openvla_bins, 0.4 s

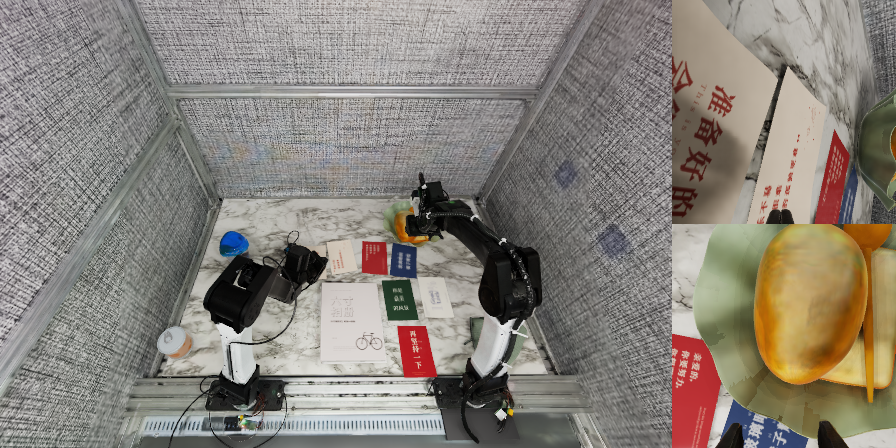R 266 18 969, -12 20 97, 99 -6 13, 39. L -41 130 999, 50 -21 84, 45 -76 -46, 0. Camera 889, 0 -64 -77

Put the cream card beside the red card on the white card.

94 137 131 116 123 131 111 128 128 129 127 128 128 0
